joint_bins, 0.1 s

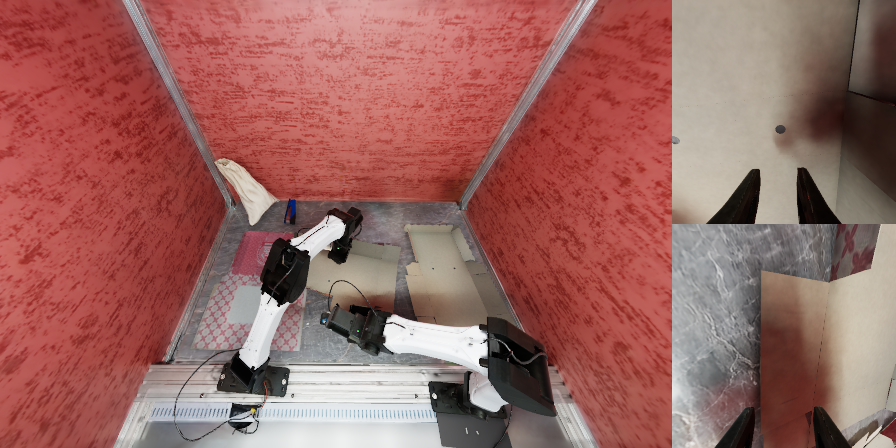R joints 72 102 63 -37 26 -18, 184 12 52, 49 8 -87, 87 -9 49, 40. L joints -30 134 115 -70 -2 -105, 404 81 40, 4 1 -100, 97 -26 3, 25. Camera -43 67 800, 63 4 -77, 8 -100 1

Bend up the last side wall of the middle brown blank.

128 131 124 132 128 129 115 124 130 128 131 128 127 71
